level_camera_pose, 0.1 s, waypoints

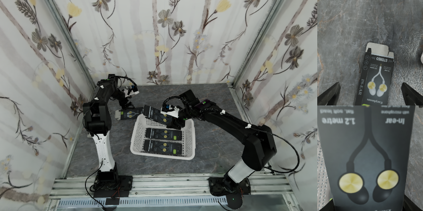R 49 703 438, -64 75 14, 16 -5 99, 71. L -195 769 628, 52 83 19, 32 1 -95, 94. Camera 883, -1 79 61, 100 2 0
R512676359436575514516495599071 L451692407552583519532501405094

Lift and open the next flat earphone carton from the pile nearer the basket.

R515682358452587509515498599061 L449700404537593507522498402095
